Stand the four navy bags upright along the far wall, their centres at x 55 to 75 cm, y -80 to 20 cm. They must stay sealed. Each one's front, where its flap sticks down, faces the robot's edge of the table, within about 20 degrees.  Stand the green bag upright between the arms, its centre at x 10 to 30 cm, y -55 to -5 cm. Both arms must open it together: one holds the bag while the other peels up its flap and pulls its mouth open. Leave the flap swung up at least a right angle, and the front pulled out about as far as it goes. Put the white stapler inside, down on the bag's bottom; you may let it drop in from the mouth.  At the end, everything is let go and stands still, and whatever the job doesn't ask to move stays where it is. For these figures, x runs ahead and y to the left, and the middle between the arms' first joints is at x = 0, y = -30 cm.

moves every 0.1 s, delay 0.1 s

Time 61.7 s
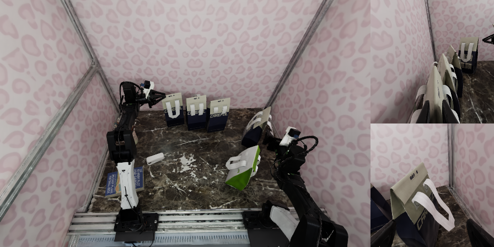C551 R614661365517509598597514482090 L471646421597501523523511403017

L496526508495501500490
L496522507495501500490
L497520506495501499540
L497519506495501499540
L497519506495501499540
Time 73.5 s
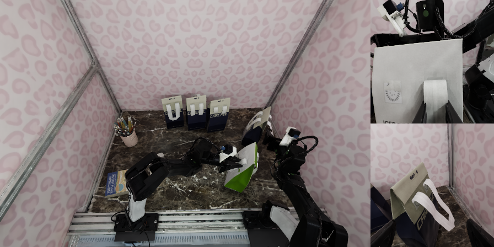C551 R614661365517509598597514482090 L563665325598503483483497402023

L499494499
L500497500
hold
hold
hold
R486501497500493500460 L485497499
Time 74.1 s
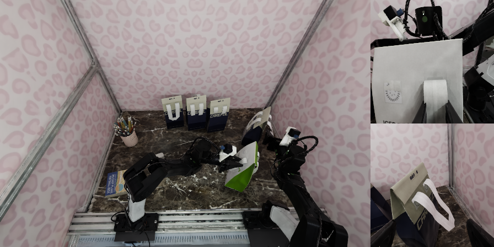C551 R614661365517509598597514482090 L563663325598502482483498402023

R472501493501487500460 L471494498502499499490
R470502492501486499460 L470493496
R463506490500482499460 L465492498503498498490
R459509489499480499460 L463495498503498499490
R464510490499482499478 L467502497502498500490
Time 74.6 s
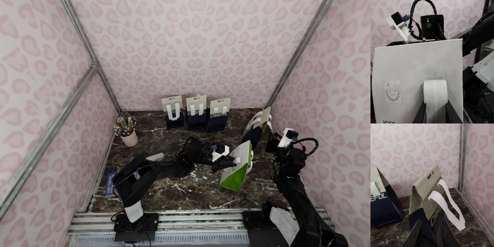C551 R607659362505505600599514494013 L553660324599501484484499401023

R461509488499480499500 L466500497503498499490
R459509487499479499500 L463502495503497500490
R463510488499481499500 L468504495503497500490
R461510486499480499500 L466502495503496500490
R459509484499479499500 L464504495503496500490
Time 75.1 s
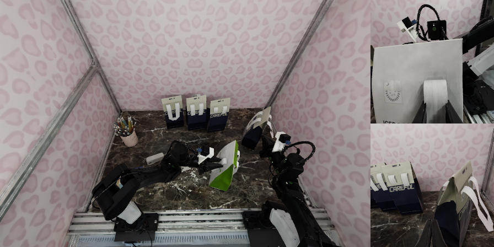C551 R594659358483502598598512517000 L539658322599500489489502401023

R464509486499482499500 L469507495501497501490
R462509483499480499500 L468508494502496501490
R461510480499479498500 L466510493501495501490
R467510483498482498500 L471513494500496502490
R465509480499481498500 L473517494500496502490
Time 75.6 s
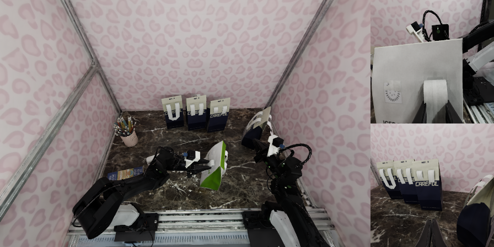C551 R581659352461499592591510539000 L525658320600499496496506400023

R463510478498479499500 L473522494500496503490
R469510481498482499500 L478524495499496503490
R468510478498481499500 L486522496500498502490
R465510475499479499500 L493523497
R471509479499482499500 L495521499
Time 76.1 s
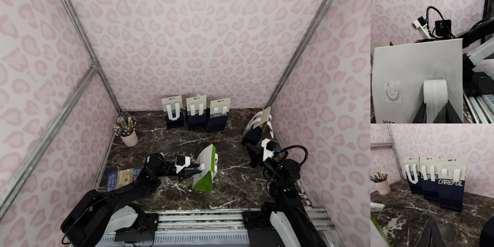C551 R569659346441498581581509558000 L516662318600499501501508400023

R470509477499481498500 L497520500
R469508474499479498500 L499517501
R464507467500475498500 L499515501
R463507463500474498500 L499513501
R465508462500473497500 L499508501
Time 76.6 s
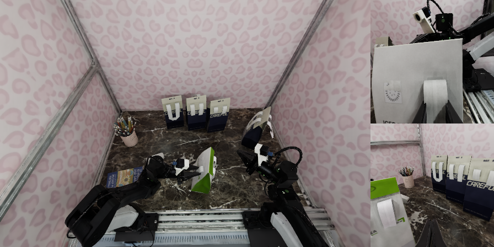C551 R557659336422498563563506578000 L515667318600500501501507400023

R468508462500474497500 L499508500
R478509473499481498500 L499509501
R482508475499483498500 L499510501
R484507476500484498500 L499509501
R484506476500484498500 L500506500
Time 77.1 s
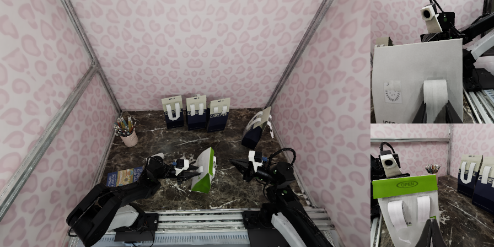C551 R547659326408498540540503591000 L515668318600500501501508400023

R488506481499487498500 L500503500
R490506484499489498500 L500503500
R491506487499491498500 L500503500
R490505488499491498500 L500503500
R491505489499492498500 L500503500
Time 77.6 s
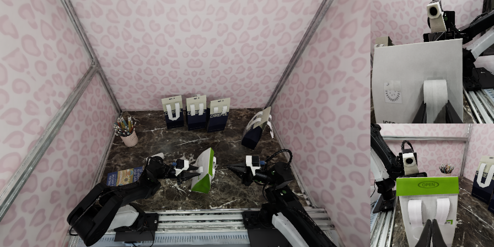C551 R543659319403499526526500597000 L515668318600500501501508400023

R492504491498493499500 L500503500
R493502491499493499500 L500503500
R493501491499493499500 L500503500
R494501493500495499500 L500503500
R496500495500496499500 L500503500
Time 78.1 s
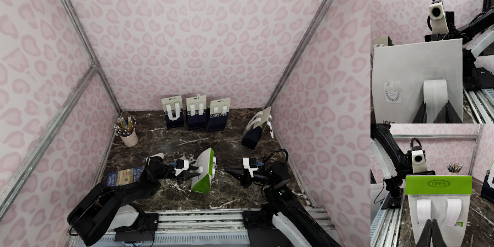C551 R541661316402500519519501598000 L515668318600500501501508400023

R498499497 L500503500
R499499498 L500503500
R499499499 L500503500
L500502500
L500502500
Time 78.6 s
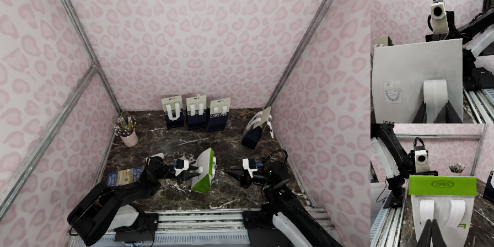C551 R540660315402500517517500598000 L515668318600500501501508400023

L500502500
L500502500
L500502500
L500502500
L500502500
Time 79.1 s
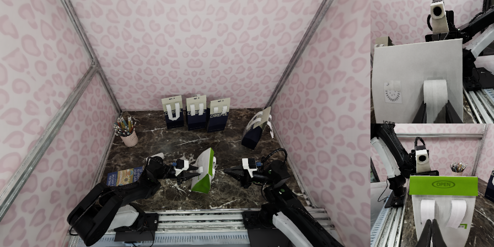C551 R540660315401501517517501599000 L515668318600500501501508400023

L500502500
L500502500
L500502500
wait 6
R493500496
R487501492500501500500
R483502490500503500500
R484502493500506500500
R486505497499508500500
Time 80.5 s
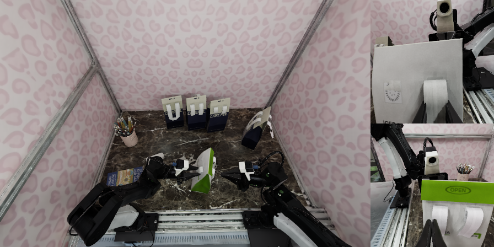C551 R534659309401500511511500599000 L515668318600500501501508400023

R486508500498509499500
R485509504498509499500
R484509507498509499500
R485508511499508499500
R486505513500508500500
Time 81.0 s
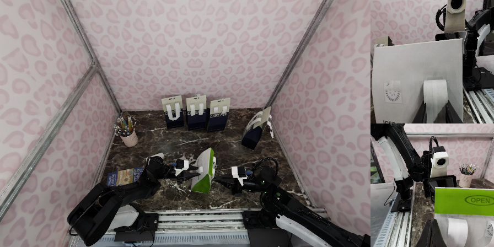C551 R527661307401502513513501599000 L515668318600500501501508400023

R492499511502507502500
R497494508503505503500
R500489506503504503500
R500487506503504503500
R500484506503504503500
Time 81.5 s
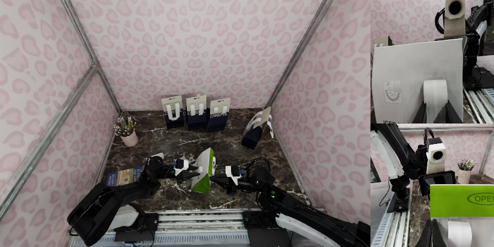C551 R524663308401504516516503599000 L515668318600500501501508400023

R501481506503504503500
R502478505503504504500
R502475505504504504500
R502470505505504505500
R502470504504503505500
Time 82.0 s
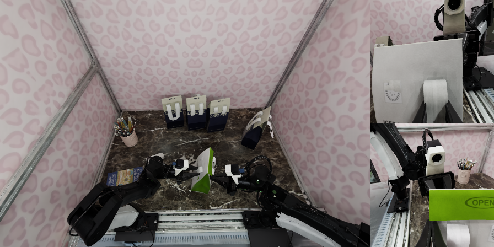C551 R524661309402506517517504598000 L515668318600500501501508400023

R501468503504502504500
R500460503505502506500
R500453503507502507500
R499445503509502509500
R497440503510502511500
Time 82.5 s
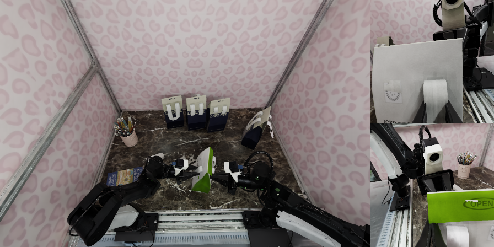C551 R524660309402513517519509598000 L514668318600500502502508400023

R496437502512502512500 L501502498
R495438503513501514500 L502502497
R496441503514501515500 L502503496
R494463505509501510500 L502503497
R492488505504501504500 L501503498
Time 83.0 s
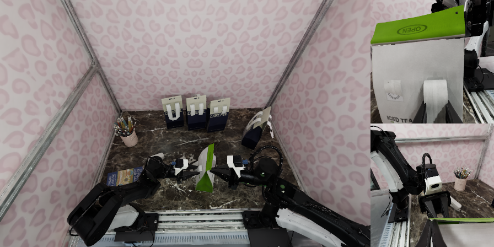C551 R523645310402504519519503598000 L515668319600499503503508400023

R488497506 L501503498
R487495507502501503500 L501503498
R505492505503502504540 L501503498
R522490503504502504540 L501503498
R533492500503502504532 L501503498
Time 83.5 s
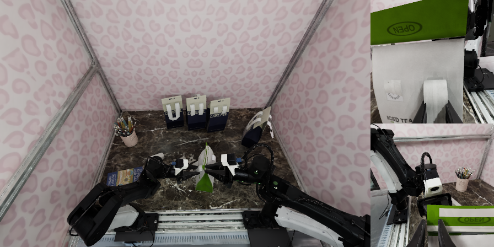C551 R519646312402505518519503598027 L515668319600499503503508400023

R535500495502500502508 L501503498
R528521493499497499500 L501503498
R523538495496496497500 L501503498
R515546495495496497500 L501503498
R508542494497495498500 L501503498
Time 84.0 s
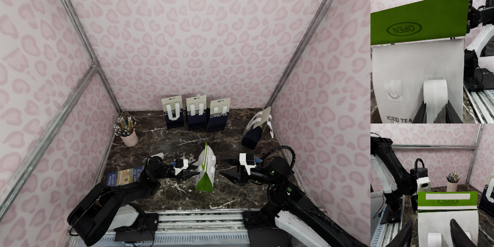C551 R533646314403499524524499597046 L515668319600499503503508400023

R504534495499495499500 L501503498
R502520496501497501500 L501503498
R502514498502498502500 L501503498
R502513498503499502500 L501503498
R502516499 L501503498
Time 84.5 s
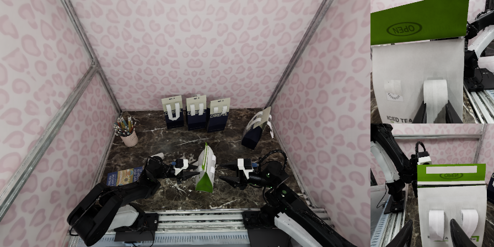C551 R534656313402502520520502598046 L515668319600499503503508400023

R502516501 L501503498
R502514501 L501503498
R502513501 L501503498
R502513501 L501503498
R502514500 L501503498
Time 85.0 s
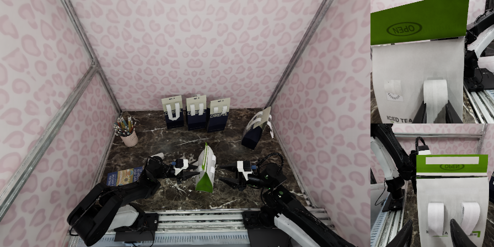C551 R535660313402501520520500598046 L515668319600499503503508400023

R502512500 L501503498
R502510500 L501503498
R501507500 L501503498
R501507500 L501503498
R501508500 L501503498
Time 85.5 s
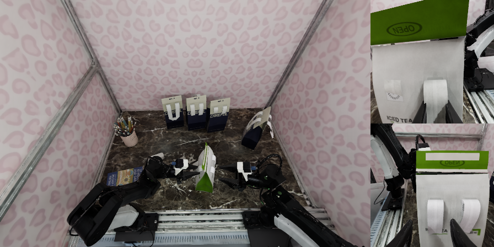C551 R535662313402500520520500598046 L515668319600499503503508400023

R501508500 L501503498
R501507500 L501503498
R501503500 L501503498
L501503498
L501503498
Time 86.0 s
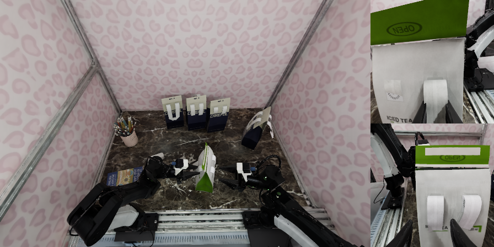C551 R535664313402500520520500598046 L515668319600499503503508400023

L501503498
R496500503500498500500 L501503498
R491499506500497500500 L501503498
R486498508500497500500 L501503498
R483493507502497500500 L501503498
R482485504505498502500 L501503498
R483481506507500503500 L501503498
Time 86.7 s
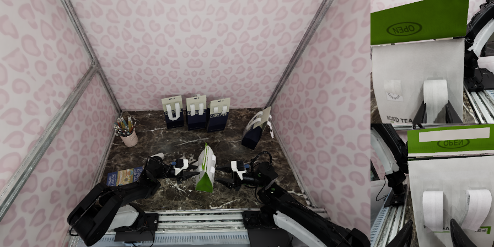C551 R531668315401504515515505599046 L515668319600499503503508400023

R489483506506502503500 L501503498
R494485506506503503500 L501503498
R497485505505503503483 L501503498
R497485504505502503483 L501503497
R497486503504501502490 L501503497
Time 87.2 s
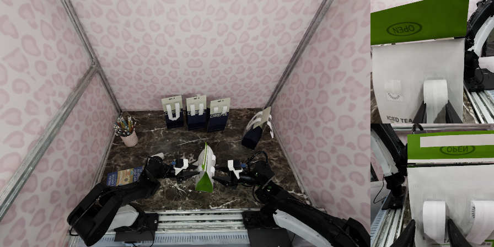C551 R528666316401503516516503599035 L515668319600499503503508400023

R497488502504501502500 L501503497
R498490502503500501500 L501503497
R499494502 L501503497
R500498501501500500471 L501503497
R500501501500500500471 L501503497
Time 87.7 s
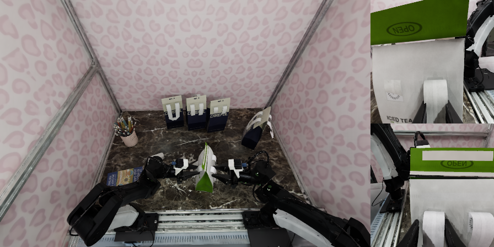C551 R528663316401500516516500599028 L515668319600499503503508400023

R507504499500500499477 L500503498
R514505497500500499477 L499503498
R519507495500499499477 L498503498
R522510493 L497503496
R520511493 L497503495
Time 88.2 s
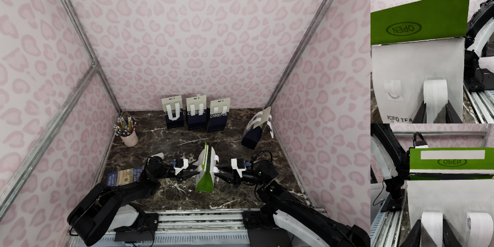C551 R531663316401501517517502599025 L515668319600499503503508400023

R517510493 L496503496
R514510493 L496503496
R509509494 L497503495
R508509494 L497503495
R508509495 L497503495
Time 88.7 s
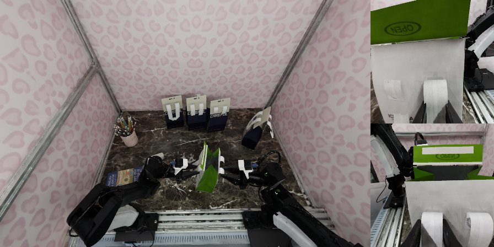C551 R537664315401500517517502599025 L514668319600499503503507400023

R510510495 L496503495
R510510494 L496503495
R508510494 L496503495
R505509495 L497503495
R503508496 L497503495
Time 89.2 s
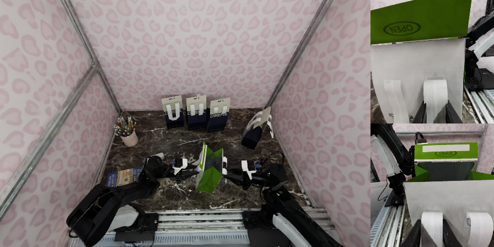C551 R540664315401500517517503598025 L514668319600499503503507400023

R502508496503499499490 L498503495
R502508496503499499490 L498503495
R502508496 L498503495
R502508496503499499490 L498503495
R501508497 L497503496
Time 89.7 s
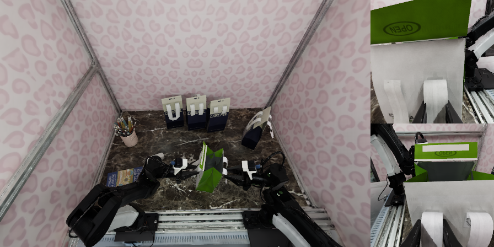C551 R541665315401500517517503599025 L514668319600499503503508400023

R501507497 L497503496
R501507497 L497503496
R500503498 L498502498
R500500500 L500500500
R500500500502499499521 L500500500500501501522
R500500500502499499521 L500500500500501501522
R500500500502499499519 L500500500500501500519
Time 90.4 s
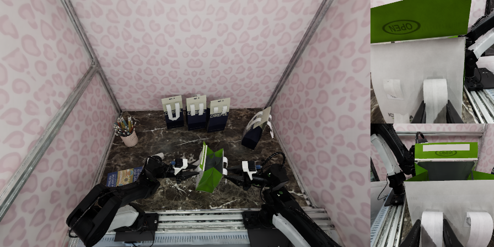C551 R541665314401500517517500599035 L514669319600502503502505400034

L500489500504501497500
R499500501497500500500 L500483500507501495500
R499499501496500500500 L500481500508501494500
R499499501496500500500 L500481500508501495500
R508497500497502500500 L490481500507499495500
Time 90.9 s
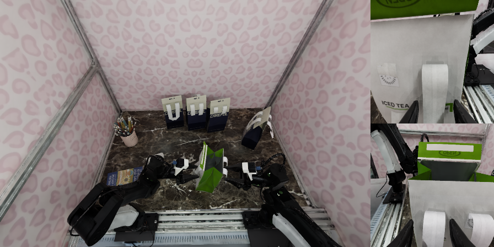C551 R541665314401501516516497599044 L514672319600504502502502400044

R516496498497503501500 L481483500505498496500
R523495500498505501500 L474487500504495498500
R522495500498505501500 L472497498500494501500
R521497510496510501500 L473509503496492506500
R520495520496515501500 L475517511493490509500
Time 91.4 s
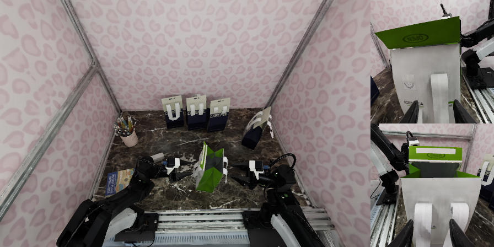C551 R549663317404500528528498596044 L504664321599499511511512401044

R519494529497520501500 L479526517491491514500
R520493535497523502500 L482529519490492516500
R521495540497526502500 L485527521490494518500
R524496543497528502500 L486526520491495519500
R525494543499530502500 L486529521490495522517
